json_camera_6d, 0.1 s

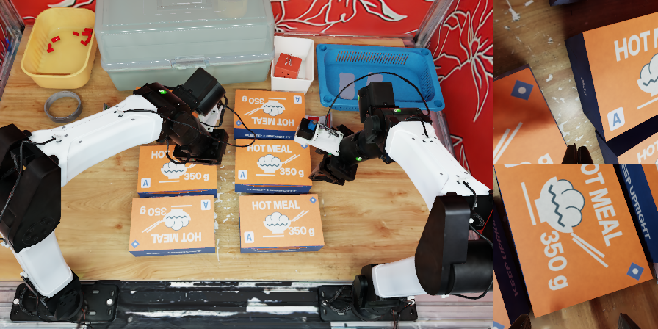R 153 -2 860, -52 25 82, 30 -84 44, 58. L -65 -9 853, 33 38 87, 92 7 -38, 0. Camera 852, 5 -47 -88
{"right": {"position": [0.153, -0.002, 0.860], "rotation": [-0.801, -0.477, -0.361, 0.302, -0.843, 0.444], "gripper": 0.058}, "left": {"position": [-0.065, -0.009, 0.853], "rotation": [0.200, -0.924, 0.325, 0.924, 0.067, -0.377], "gripper": 0.000}}

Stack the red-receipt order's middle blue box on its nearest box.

{"right": {"position": [0.156, -0.006, 0.866], "rotation": [-0.811, -0.374, -0.451, 0.137, -0.869, 0.475], "gripper": 0.063}, "left": {"position": [-0.057, -0.012, 0.861], "rotation": [0.113, -0.906, 0.407, 0.938, -0.038, -0.345], "gripper": 0.000}}
